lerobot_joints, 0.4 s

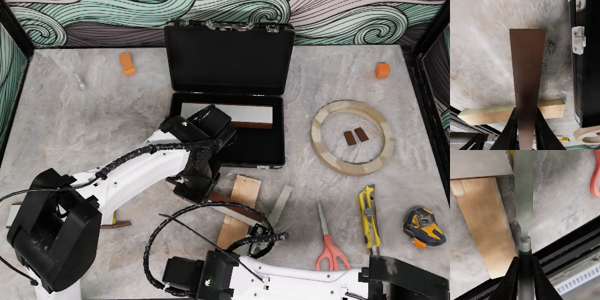R joints 77 105 70 -63 11 106, 94 -29 52, 17 -19 -97, -47 -88 9, 20. L joints -39 113 85 -60 6 -103, 278 52 64, -4 -10 -99, 90 -45 1, 22. Camera -1 7 840, 45 0 -89, 0 -100 0
{"right_j1.pos": 77.5, "right_j2.pos": 105.4, "right_j3.pos": 69.9, "right_j4.pos": -63.2, "right_j5.pos": 10.8, "right_j6.pos": 105.7, "right_grip.pos": 21, "left_j1.pos": -39.1, "left_j2.pos": 113.5, "left_j3.pos": 84.7, "left_j4.pos": -59.7, "left_j5.pos": 6.3, "left_j6.pos": -103.2, "left_grip.pos": 24}

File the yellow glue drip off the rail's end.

{"right_j1.pos": 75.1, "right_j2.pos": 105.3, "right_j3.pos": 68.8, "right_j4.pos": -59.0, "right_j5.pos": 10.4, "right_j6.pos": 101.1, "right_grip.pos": 0, "left_j1.pos": -39.1, "left_j2.pos": 113.9, "left_j3.pos": 84.6, "left_j4.pos": -59.8, "left_j5.pos": 5.7, "left_j6.pos": -103.5, "left_grip.pos": 0}
